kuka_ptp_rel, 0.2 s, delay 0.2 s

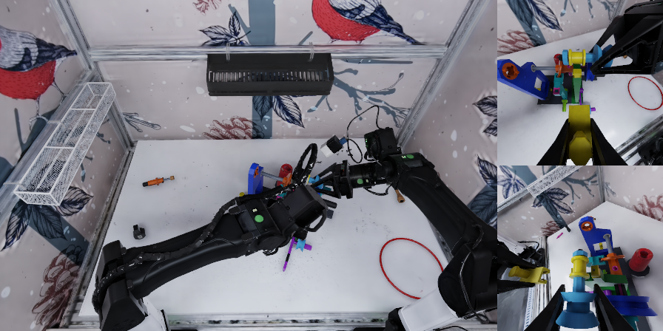R joints 9 89 79 -49 -58 -29, 327 -110 266, 13 88 -45, 86 -33 -39, 40. L joints -64 91 88 -46 -27 -31, 247 -41 265, 66 -31 -68, -41 -91 1, 26. Camera -126 71 876, 65 0 -76, -1 -100 0

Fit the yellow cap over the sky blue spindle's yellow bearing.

R: GRIP(34.6)
L: PTP_REL {A1 -0.14, A2 -0.11, A3 -0.05, A4 -0.01, A5 -0.10, A6 -0.13}
L: GRIP(20.7)
